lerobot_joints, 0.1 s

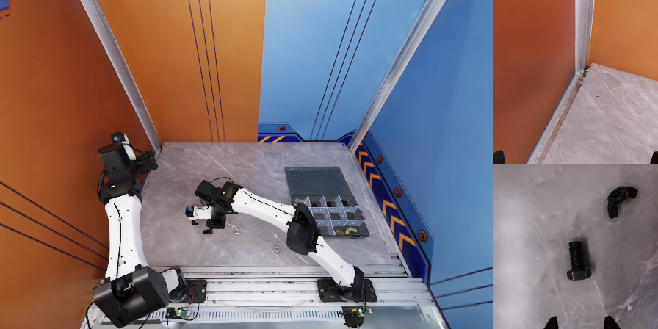R joints 63 141 134 -65 -10 -27, 225 196 93, 0 34 -94, 100 1 1, 33. L joints 23 70 72 -27 1 1, 358 455 338, 84 34 -43, 38 -93 -1, 95. Camera -123 56 875, 65 0 -76, 0 -100 0
{"right_j1.pos": 62.9, "right_j2.pos": 140.7, "right_j3.pos": 134.0, "right_j4.pos": -64.7, "right_j5.pos": -9.6, "right_j6.pos": -26.7, "right_grip.pos": 35, "left_j1.pos": 23.4, "left_j2.pos": 70.1, "left_j3.pos": 72.2, "left_j4.pos": -27.1, "left_j5.pos": 1.3, "left_j6.pos": 0.5, "left_grip.pos": 99}

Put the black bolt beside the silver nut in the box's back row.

{"right_j1.pos": 63.8, "right_j2.pos": 144.3, "right_j3.pos": 135.6, "right_j4.pos": -62.0, "right_j5.pos": -9.8, "right_j6.pos": -28.8, "right_grip.pos": 35, "left_j1.pos": 23.4, "left_j2.pos": 70.1, "left_j3.pos": 72.2, "left_j4.pos": -27.1, "left_j5.pos": 1.3, "left_j6.pos": 0.5, "left_grip.pos": 99}
